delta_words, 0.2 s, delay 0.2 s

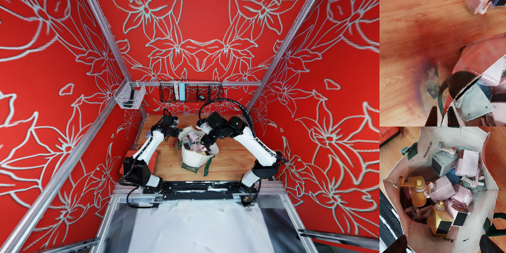R 102 568 371, -37 88 29, 61 -1 79, 77. L -97 680 500, 30 81 50, 93 -14 -33, 10. Camera 879, 0 77 64, 100 -1 0

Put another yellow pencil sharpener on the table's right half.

R right 12 down 4 near 17 tipnear 2 ccw 1 tipright 2 open 1 L left 3 down 1 ccw 1 close 10
